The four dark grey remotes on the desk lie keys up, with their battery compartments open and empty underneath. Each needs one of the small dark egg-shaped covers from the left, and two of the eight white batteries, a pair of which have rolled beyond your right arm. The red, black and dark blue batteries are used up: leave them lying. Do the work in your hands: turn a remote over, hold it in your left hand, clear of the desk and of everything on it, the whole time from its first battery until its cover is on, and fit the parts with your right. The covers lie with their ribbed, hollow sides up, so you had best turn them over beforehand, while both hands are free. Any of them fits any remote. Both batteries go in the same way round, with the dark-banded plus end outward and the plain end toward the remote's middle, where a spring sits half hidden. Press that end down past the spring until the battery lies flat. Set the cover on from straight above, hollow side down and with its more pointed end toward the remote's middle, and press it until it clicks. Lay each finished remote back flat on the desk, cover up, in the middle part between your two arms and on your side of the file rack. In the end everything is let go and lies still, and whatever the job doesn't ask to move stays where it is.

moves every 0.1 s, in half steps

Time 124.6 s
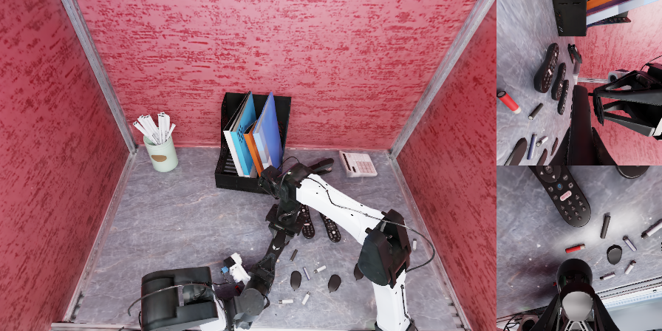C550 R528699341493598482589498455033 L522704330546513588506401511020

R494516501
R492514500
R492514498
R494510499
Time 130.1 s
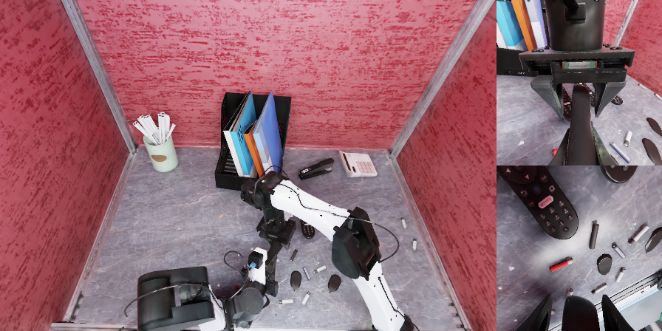C550 R528709340520596479587473458051 L523702330546511588587476457020

R499480487495500503500 L496514501494498499490
R499480487495500503500 L496516501494498499490
R496480489498500510523 L496518501476494466490
R496480491503500517523 L496516499460490436490
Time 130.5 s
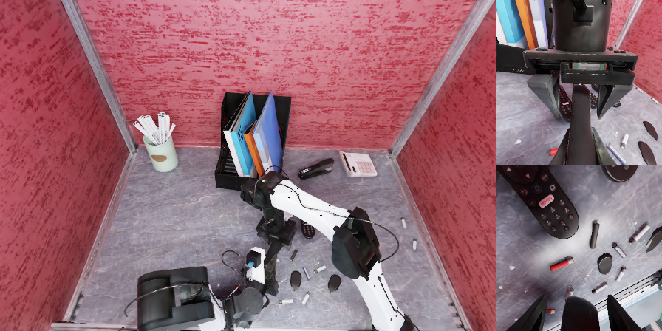C550 R528709339519596478587473458067 L522702330546511588585466460020

R495482493508502522512 L498516500445488404490
R487482501514502530500 L498516500436486388490
R470486518522502540500 L498516500432484379490
R454494531529500547500 L496520501428484376490
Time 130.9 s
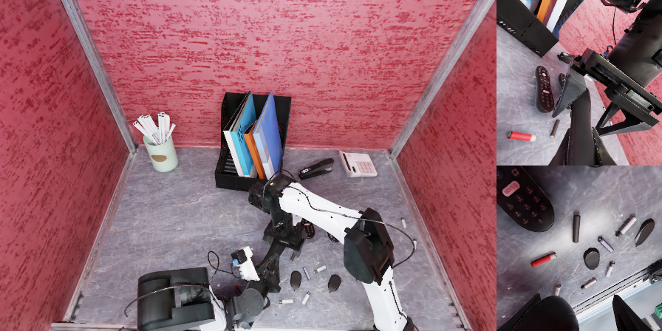C550 R533707334518595475586472457073 L524700329548509587559423476020

R447496538530500549500 L487528503433484392490
R442492541530498549500 L482532506438482405490
R442486541528498543484 L480538508455486443490
R444484543527498536484 L478542508469488473490
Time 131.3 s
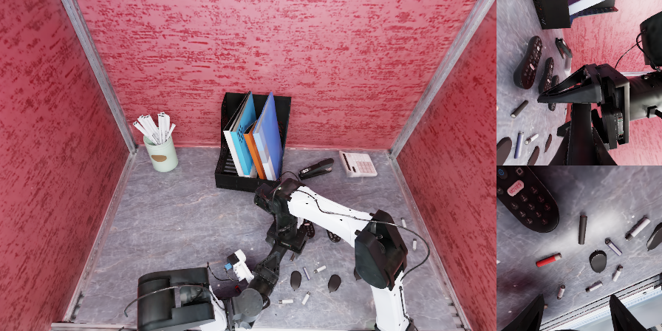C550 R533709334509597479587482455063 L526698328550506586504400505020

R446482542526498532491 L476548507482490498490
R453480537522498529500 L474550507487490512490
R453480537522498529500 L474550507490492516490
R454482535521498527500 L476550507492492521490
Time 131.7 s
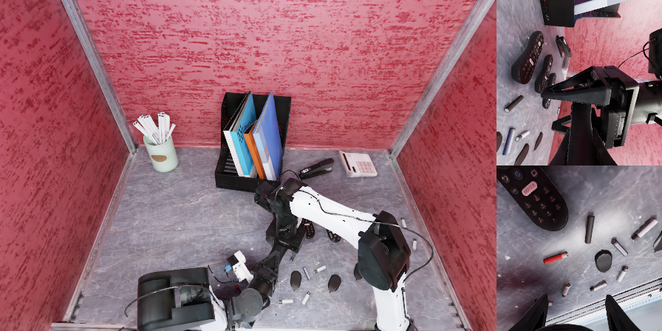C550 R531708335504598482588488455059 L525698329549506587497400509020

R460488534520498523460 L478550506493494523490
R467500530515498517460 L480544506495494522490
R481504523510500508460 L480540506496494520490
R483500521511500506460 L483536504496496518490
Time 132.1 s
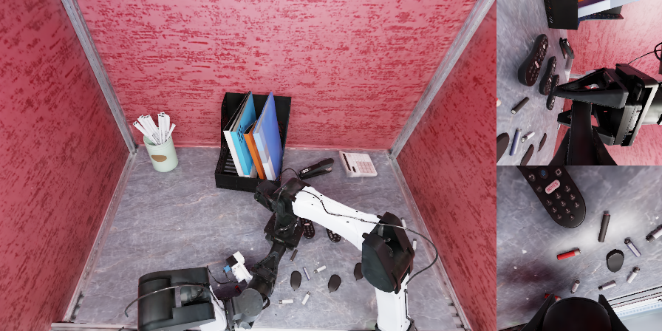C550 R528707337498599484589495455044 L524699329549508587498400510020

R486498519509500506460 L485532505497496516490
R488498518509500504490 L487532503495496513531
R491496514507502504490 L490530500495498513530
R496496511506502501490 L492528498496498511524
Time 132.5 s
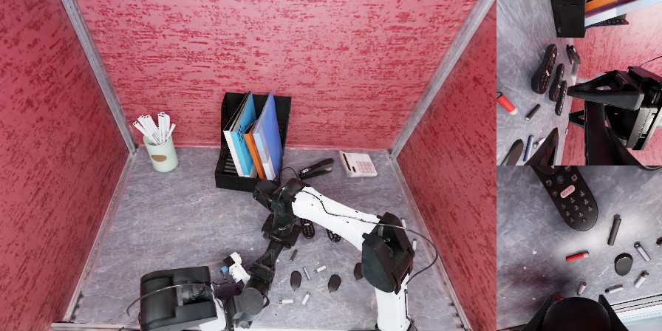C550 R526707339494599488590500455044 L522703330545512588504401511049

R505496503 L503502495
R508496500 L508500493
R508496500 L508500493
R521500525 L500498480
R535502548 L495496466
R546506573 L487494456
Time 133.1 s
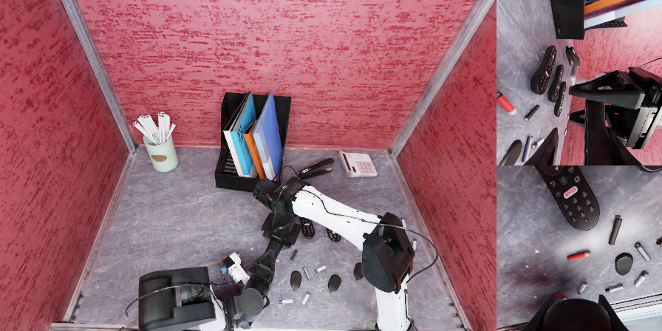C550 R527706340493599488589501455044 L521703329544512589504401511050

R555516596 L481496447
R521518594504508493490 L492492459516510532500
R471520569502510492490 L515466479534516550500
R440526534495506493490 L535440491541520546500
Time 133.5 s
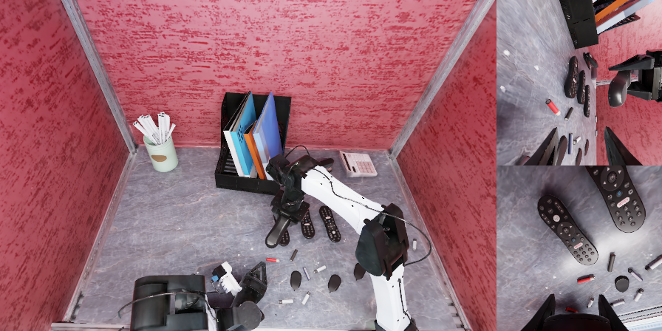C550 R533702357494600496586503448044 L514711324540522589530405510050

R426548519493512492490 L541432492549526557500
R433566518492520490490 L543430491555530569500
R445570517492522488490 L543430491549528557500
R452592516494526489490 L545428491555530569500
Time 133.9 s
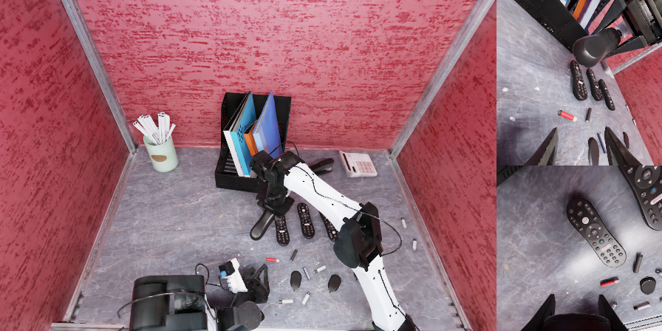C550 R522703364495600499581504442044 L513712324538522590572432486050

R459606512496528489490 L545428491561532578500
R466596505496522491490 L545428491551528558500
R461598508499520496490 L545428491547528549500
R461594510500518498490 L547428492543526540500
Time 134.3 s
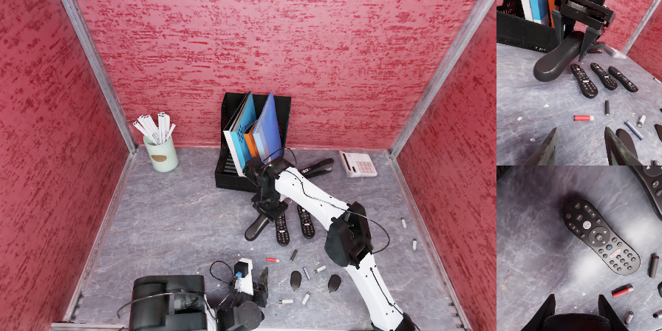C550 R520710365500600500575500433044 L513712324538523590590469470050

R461596510500516498490 L547428492540526533500
R466600505499514496490 L547428492535524526500
R469600502497512495490 L547428490532522515500
R474592497495506497490 L547428490534524522500
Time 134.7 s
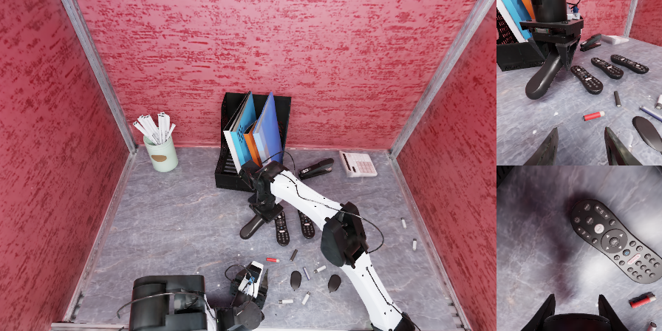C550 R517716368500600504569503427044 L513712324538523590591506460050

R479586493495502497490 L547428490537524528500
R484584490493500496490 L547428492540526533500
R484584486493500496490 L547428492538526531500
R484584486493498496490 L547428490548530553500
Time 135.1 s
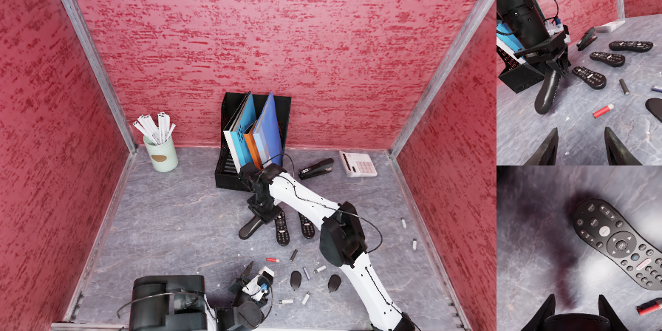C550 R516719368500600504567503426044 L513712324538522590580541456050

R484584486493498496490 L547428490558534574500
R484576486492498498490 L547428490548530551500
R484570486492498498490 L547426490535524520500
R485568485490498498490 L547426490520518492500
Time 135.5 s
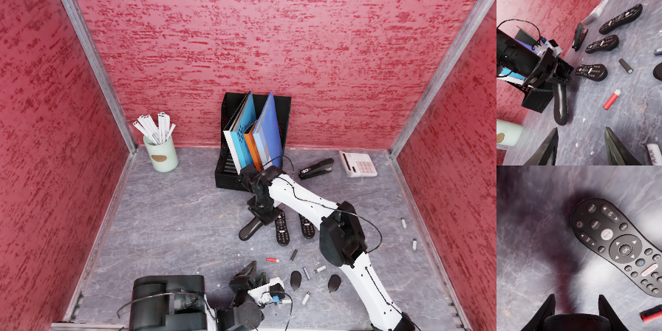C550 R516721369500600505567504426044 L512712324538523590552575459050

R485564485490498498490 L549426490513516476500
R485564485491498496490 L549426492509514467500
R485564485491498496490 L549424492508512465500
R487556485492498498490 L547426492506512462500
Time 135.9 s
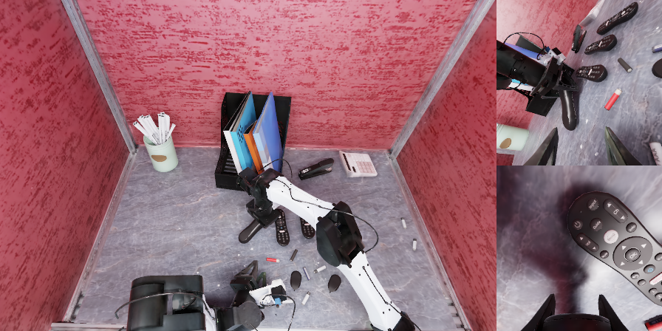C550 R516725368501600503567501426044 L513711324539522590548578460050

R488534489 L542434493506510462500
R493518492 L532450495505508468500
R497514493 L519466498503504476500
R499512494 L510476500502502482500
